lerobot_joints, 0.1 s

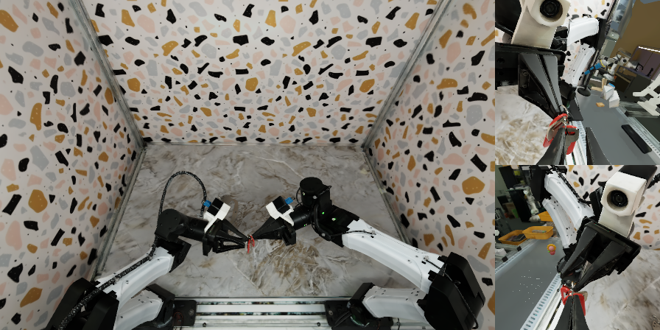R joints 40 74 49 4 -70 -13, 140 20 276, -36 92 -12, 93 35 -10, 2. L joints -26 63 21 61 81 -39, 124 62 272, -29 -96 6, -90 29 34, 20. Camera -121 57 875, 64 -1 -76, 0 -100 2
{"right_j1.pos": 39.8, "right_j2.pos": 73.7, "right_j3.pos": 48.8, "right_j4.pos": 4.3, "right_j5.pos": -70.3, "right_j6.pos": -13.4, "right_grip.pos": 2, "left_j1.pos": -26.1, "left_j2.pos": 63.0, "left_j3.pos": 21.4, "left_j4.pos": 61.1, "left_j5.pos": 80.7, "left_j6.pos": -39.2, "left_grip.pos": 21}

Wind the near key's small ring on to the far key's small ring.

{"right_j1.pos": 40.1, "right_j2.pos": 73.4, "right_j3.pos": 48.4, "right_j4.pos": 4.5, "right_j5.pos": -70.1, "right_j6.pos": -13.2, "right_grip.pos": 0, "left_j1.pos": -20.2, "left_j2.pos": 54.8, "left_j3.pos": 18.0, "left_j4.pos": 53.6, "left_j5.pos": 79.0, "left_j6.pos": -37.3, "left_grip.pos": 22}
